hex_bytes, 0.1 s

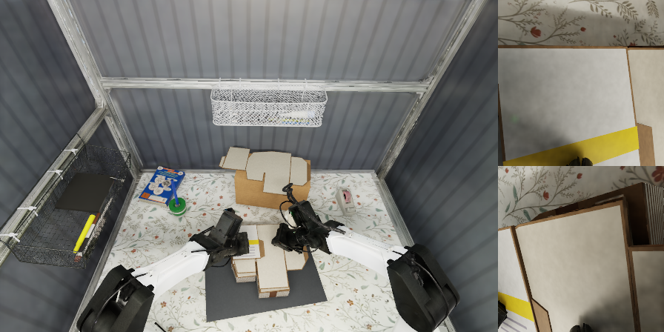R 90 810 411, -56 78 27, 78 61 -14, 0. L -22 805 399, 38 81 45, 91 -41 -4, 0. Camera 902, 0 72 69, 100 0 0

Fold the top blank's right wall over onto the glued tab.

800800800800800800FFF800800800800800800FFF
